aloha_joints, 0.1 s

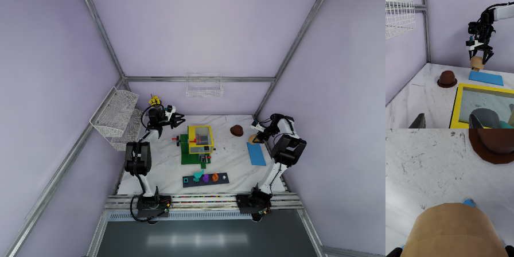R joints -25 120 106 -77 -24 -73, 393 -411 122, 16 38 -91, 75 -65 -14, 82. L joints -1 105 73 31 75 0, 441 131 293, 23 -97 0, -97 -23 3, 37. Camera -126 80 892, 62 -2 -78, -2 -100 1
[-0.026, 1.840, 1.274, 0.547, 1.316, -0.006, 0.39, -0.442, 2.094, 1.848, -1.341, -0.424, -1.277, 0.87]

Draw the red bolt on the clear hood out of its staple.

[-0.026, 1.840, 1.274, 0.547, 1.316, -0.006, 0.40, -0.398, 2.110, 1.865, -1.352, -0.191, -1.359, 0.44]
